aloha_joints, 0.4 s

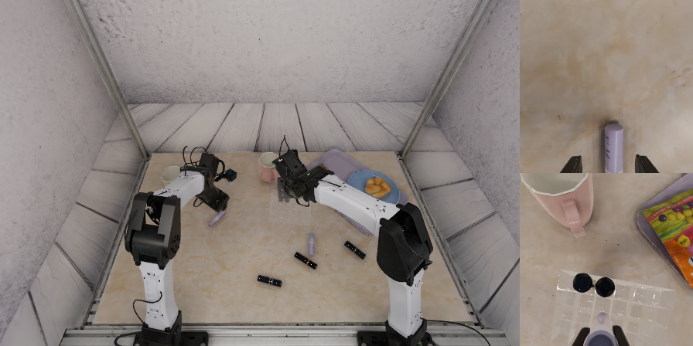R joints 39 114 98 -41 21 29, 435 -40 161, 61 3 -79, 4 -100 0, 15. L joints -10 116 85 -43 8 26, 435 208 60, 25 -18 -95, -61 -79 -2, 34. Camera -135 61 887, 66 0 -75, 0 -100 0
[-0.174, 2.028, 1.490, -0.745, 0.134, 0.461, 0.37, 0.677, 1.996, 1.708, -0.713, 0.366, 0.511, 0.16]

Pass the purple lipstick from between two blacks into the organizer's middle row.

[-0.174, 2.043, 1.484, -0.761, 0.123, 0.476, 0.37, 0.675, 1.992, 1.628, -0.609, 0.367, 0.509, 0.00]
